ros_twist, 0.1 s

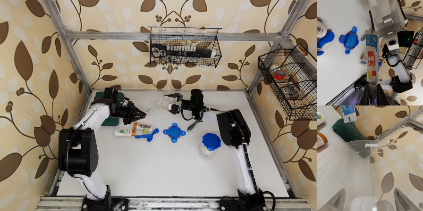R 524 28 129, 28 95 -12, 59 -8 80, 71. L 371 148 201, 18 -86 -47, 33 -40 85, 11. Camera -134 67 885, 64 1 -77, 1 -100 0

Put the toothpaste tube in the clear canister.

right_twist: {linear: {x: 0.000, y: 0.000, z: 0.000}, angular: {x: 0.00, y: 0.00, z: 0.00}}
right_gripper: {position: 0.061}
left_twist: {linear: {x: 0.006, y: -0.090, z: 0.046}, angular: {x: -0.35, y: 0.59, z: 0.23}}
left_gripper: {position: 0.007}
